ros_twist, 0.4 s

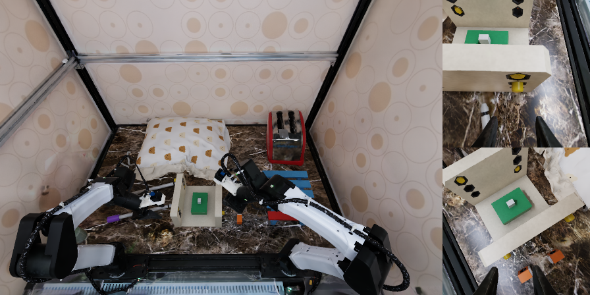R 190 -86 174, 27 51 -81, 84 -54 -6, 39. L 179 179 92, -2 -71 -71, -100 2 1, 40. Camera -151 -56 866, 64 -1 -76, -1 -100 0

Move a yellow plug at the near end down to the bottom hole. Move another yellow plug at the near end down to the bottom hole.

right_twist: {linear: {x: -0.014, y: -0.053, z: -0.077}, angular: {x: 0.14, y: -0.12, z: 0.58}}
right_gripper: {position: 0.040}
left_twist: {linear: {x: 0.000, y: 0.000, z: 0.000}, angular: {x: 0.00, y: 0.00, z: 0.00}}
left_gripper: {position: 0.040}
